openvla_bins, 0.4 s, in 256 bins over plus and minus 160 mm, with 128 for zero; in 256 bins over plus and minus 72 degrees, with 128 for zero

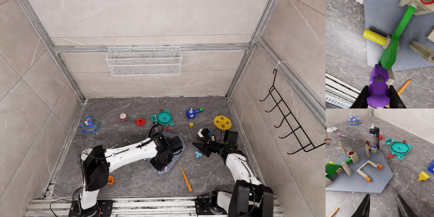R 185 180 835, -74 -14 66, 58 -64 51, 39. L -3 295 799, 1 63 77, 73 -53 42, 27. Camera 896, -1 -64 -77

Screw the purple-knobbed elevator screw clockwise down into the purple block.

128 128 128 128 128 128 110 129 129 129 129 168 177 47
